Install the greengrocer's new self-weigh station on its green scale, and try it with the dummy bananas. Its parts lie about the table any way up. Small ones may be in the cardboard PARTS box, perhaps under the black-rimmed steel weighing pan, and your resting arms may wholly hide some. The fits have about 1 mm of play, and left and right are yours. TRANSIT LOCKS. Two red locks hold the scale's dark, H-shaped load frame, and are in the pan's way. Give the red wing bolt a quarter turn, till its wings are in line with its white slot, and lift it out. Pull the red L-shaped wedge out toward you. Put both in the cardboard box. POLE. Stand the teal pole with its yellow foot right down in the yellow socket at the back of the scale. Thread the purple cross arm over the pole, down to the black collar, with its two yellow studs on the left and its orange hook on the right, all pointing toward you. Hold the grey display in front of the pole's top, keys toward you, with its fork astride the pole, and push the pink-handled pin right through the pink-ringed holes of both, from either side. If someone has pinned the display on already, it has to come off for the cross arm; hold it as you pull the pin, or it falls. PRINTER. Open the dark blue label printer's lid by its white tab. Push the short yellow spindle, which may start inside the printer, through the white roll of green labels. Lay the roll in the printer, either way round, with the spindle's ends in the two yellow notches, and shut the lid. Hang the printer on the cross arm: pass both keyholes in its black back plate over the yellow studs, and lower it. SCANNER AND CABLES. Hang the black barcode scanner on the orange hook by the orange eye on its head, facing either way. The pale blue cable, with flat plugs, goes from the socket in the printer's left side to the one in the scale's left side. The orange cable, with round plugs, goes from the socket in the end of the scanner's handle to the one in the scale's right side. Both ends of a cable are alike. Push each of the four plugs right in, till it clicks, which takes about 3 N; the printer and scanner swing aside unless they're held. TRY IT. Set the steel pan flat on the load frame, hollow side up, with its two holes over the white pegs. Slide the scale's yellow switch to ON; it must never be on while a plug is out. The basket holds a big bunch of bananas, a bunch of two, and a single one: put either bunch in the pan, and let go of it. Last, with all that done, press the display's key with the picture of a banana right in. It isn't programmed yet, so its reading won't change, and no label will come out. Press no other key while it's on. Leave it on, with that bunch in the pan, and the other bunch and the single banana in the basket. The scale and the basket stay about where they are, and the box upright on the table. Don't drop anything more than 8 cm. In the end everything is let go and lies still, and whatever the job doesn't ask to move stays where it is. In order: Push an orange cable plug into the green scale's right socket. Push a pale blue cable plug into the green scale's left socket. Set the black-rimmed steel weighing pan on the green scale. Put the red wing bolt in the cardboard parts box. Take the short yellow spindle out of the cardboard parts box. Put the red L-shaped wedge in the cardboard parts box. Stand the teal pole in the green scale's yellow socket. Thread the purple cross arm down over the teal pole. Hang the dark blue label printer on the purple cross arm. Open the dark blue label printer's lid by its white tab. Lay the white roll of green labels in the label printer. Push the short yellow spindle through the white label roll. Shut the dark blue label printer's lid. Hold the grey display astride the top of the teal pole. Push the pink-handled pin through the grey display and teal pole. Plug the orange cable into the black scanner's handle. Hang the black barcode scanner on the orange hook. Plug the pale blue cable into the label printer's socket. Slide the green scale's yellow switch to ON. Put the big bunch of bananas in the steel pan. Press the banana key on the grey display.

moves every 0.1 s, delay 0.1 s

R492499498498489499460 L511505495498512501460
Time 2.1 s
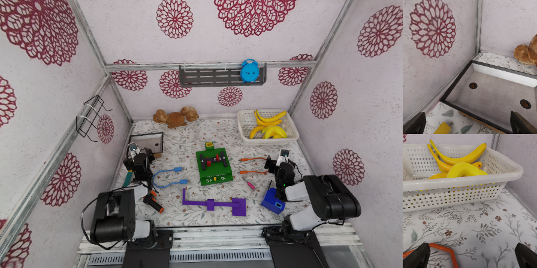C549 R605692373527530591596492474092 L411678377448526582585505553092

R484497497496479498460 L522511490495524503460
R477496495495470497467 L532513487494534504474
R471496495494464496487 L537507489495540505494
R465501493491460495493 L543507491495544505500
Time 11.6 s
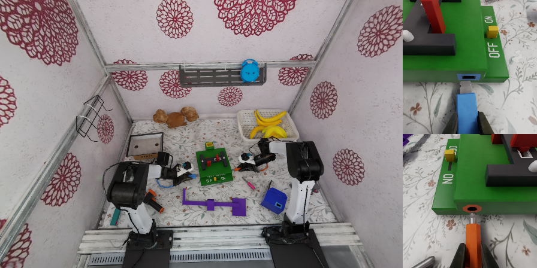C549 R550708365419558488485499599016 L486709353580559513515501401021

R497500499 L502500499499504501490
R496500499 L501504497498502501490
R496499499 L501505497497502500490
R495499499 L501505498
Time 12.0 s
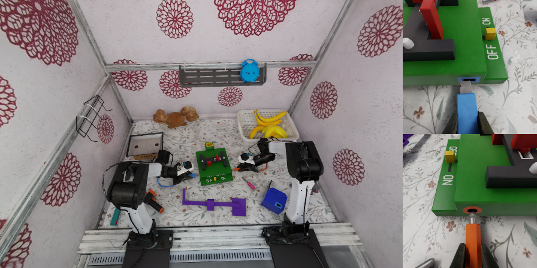C549 R549708364419558487484500599016 L486708354580559511512503401021

R496500499 L501504498
R497500499 L501504498
R497500499 L501503498
R495500498 L501502499
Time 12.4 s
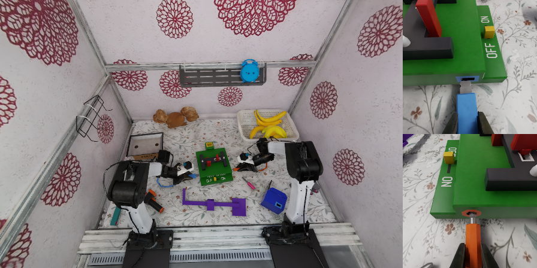C549 R548708365419558487484500599016 L486709353579560510511501401021

R493500498
R490499497
R489499498
R488499498503499500490
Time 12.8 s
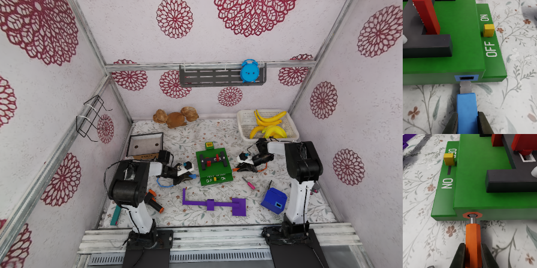C549 R547708364419558487485501599016 L486709353579560509511501401021

R490498498502499501490
R491497498
R491497497
R492497498
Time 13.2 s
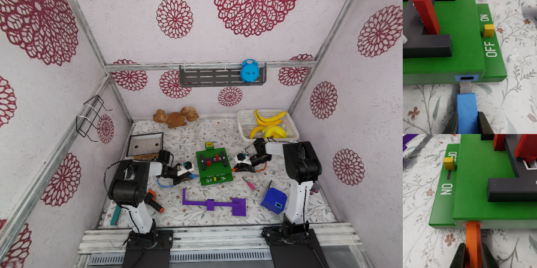C549 R545708364420558486484501599016 L486709353580560509511501401021

R492497498503499502490
R492497498503499502490
R492497498503498502490
R492497498503498502490
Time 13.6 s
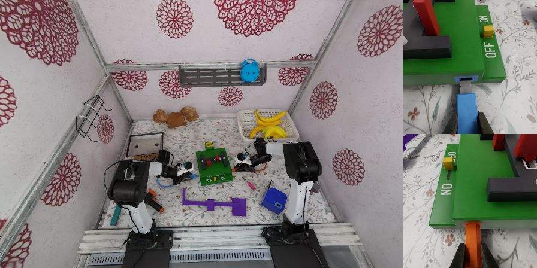C549 R545708364420558487485501599016 L486709353580560509510501401021

R492497498502498502490
R493497498502498502490
R493497498
R493497498
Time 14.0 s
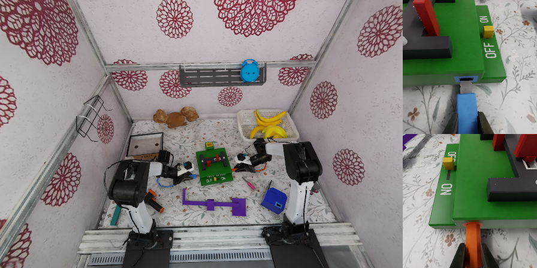C549 R545708364419558487485501599016 L486709353580559509510501401021

R493497498
R493497498
R493497498
R493497498
R496498499501499501527 L501500500
R499499500500500500527 L503500501
R500499500500500500522 L504500501
R508500501 L504499501
R516492503499503498500 L502500502
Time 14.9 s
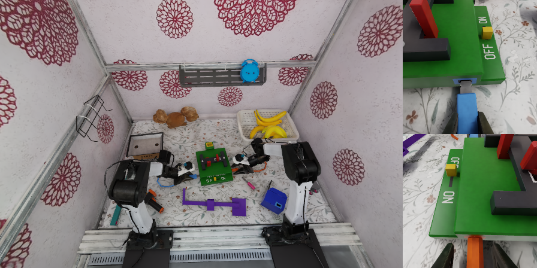C549 R542707363419556485482500598041 L487709353580559508509501400021

R521484504499503498500 L502501502
R526476504499503498500 L501501502
R526474505 L502501502
R523477501 L501501502
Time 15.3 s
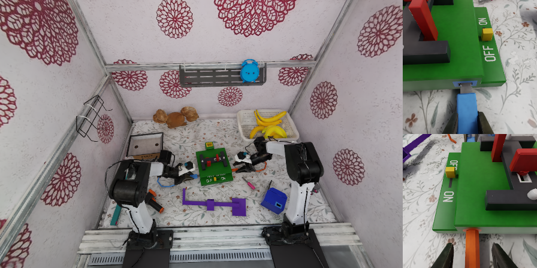C549 R546702365418556488484499599041 L488709353580559508510501400021

R520482498498500498500
R517490496497500498500 L503500502
R514494496497500498500 L505500502
R512497497498501497500 L507499502501500500490
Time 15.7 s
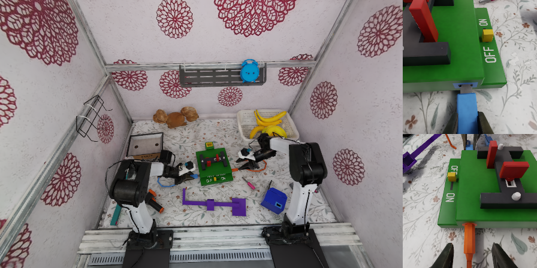C549 R548698365418556487484499599041 L489709353580559508510501400021

R511498498 L508499503
R511498500 L507499502
R511499500 L508498502501500499490
R510500500 L509497503
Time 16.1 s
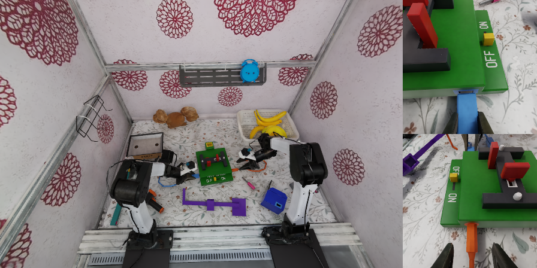C549 R548697364418556487484500599041 L490709354580559508510501400021

R508501500 L508497502
R505501500 L507496502
R502501500 L507496502
L507496502503502499490
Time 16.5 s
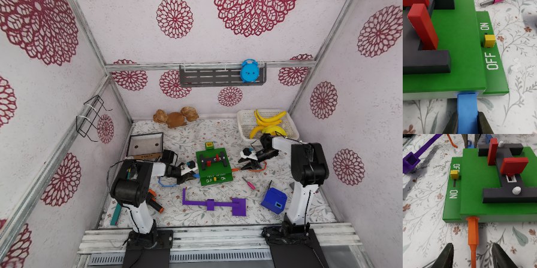C549 R550697364419558487485501599041 L491709354580559508511500401021

L507496502503502499490
L507496502503502499490
L507496502503502499490
L506496502503502499490
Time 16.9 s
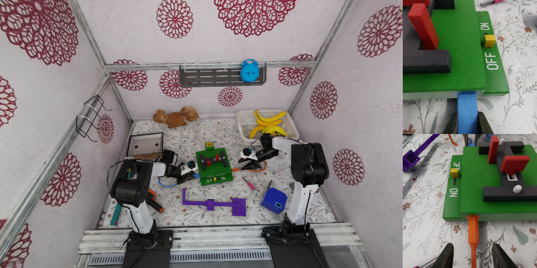C549 R551697364420558487485501599041 L491709354580559508511500401020

L506497502503502499490
L506496502503502499490
L506496502503502499490
L506496502503502499490
L506496502503502499490
L506497502503502499490
L504498501502501499523
L501499501501501500523
L499496500500500500519
L490496500
L483489499497497501500
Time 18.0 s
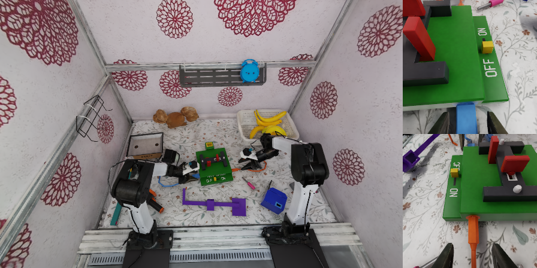C549 R551697364420558487485501599041 L494708354581558507508502400042

L477481498498497502500
L466473502501496504500
L458469503504496506500
L446475507507495511500
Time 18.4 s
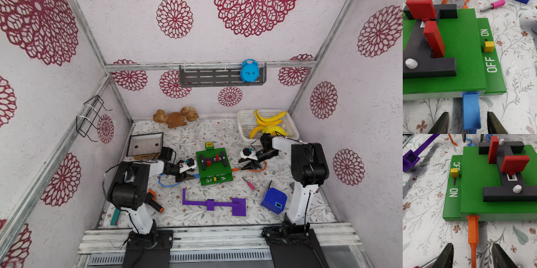C549 R551697364420558487485501599041 L487701356580559511511504401042

L438483507509494516500
L430492509511493522500
L426496511513493525500
L423497513514493527500
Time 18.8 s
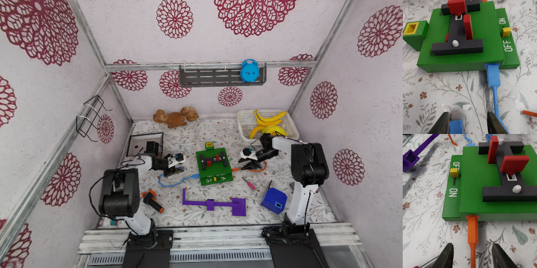C549 R551697364420558487485501599041 L469695363571566525517520403042

L422497515515493528500
L421496515515492529500
L421495516516492529500
L420493517516492529500
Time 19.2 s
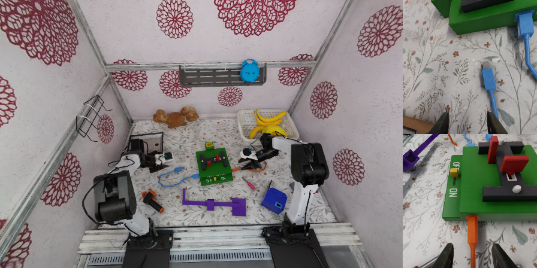C549 R551697364420558487485501599041 L448694370552575542517539409042

L419491519517492529500
L418488521519491529500
L418488522519491529500
L439490515513493522500
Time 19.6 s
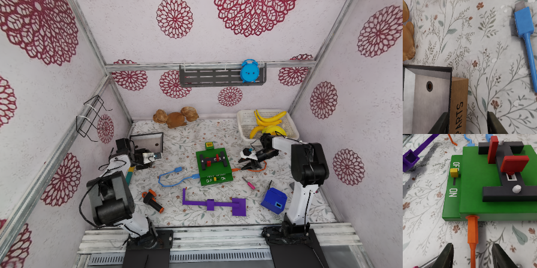C549 R551697364420558487485501599041 L427692377531575558513558419042

L460494508508495515500
L477498502503497510500
L483502498500497507500
L484503496499496505500
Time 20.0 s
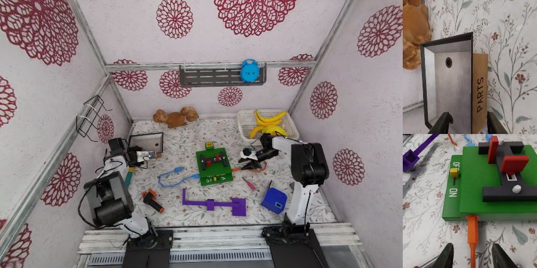C549 R551697364420558487485501599041 L420690380524573565507565424042

L485503495498496504500
L487503495498496503500
L491502496498497502500
L496502497
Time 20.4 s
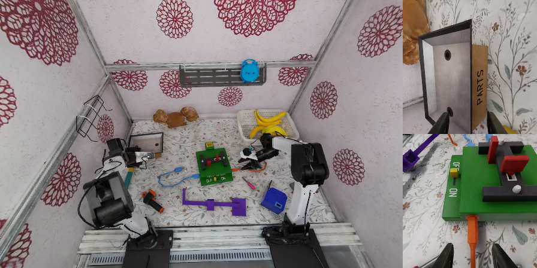C549 R551697364420558487485501599041 L417691379519574565507565424042

L499501498
L500500498
L501500498
hold
